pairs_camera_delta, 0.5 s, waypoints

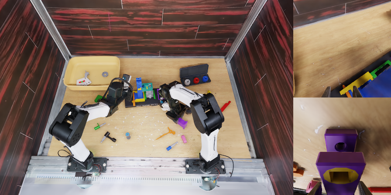R 183 126 1007, 29 67 68, 68 -65 35, 46. L -99 -63 1035, 37 -48 80, 91 37 -20, 28. Camera 981, -1 -49 -87

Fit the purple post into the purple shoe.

R: position x=-1 y=+1 z=+6 rotation rx=+0.8 ry=-0.3 rz=+0.0 grip=-1 | L: position x=+0 y=+0 z=+0 rotation rx=+0.1 ry=+0.0 rz=+0.0 grip=+1
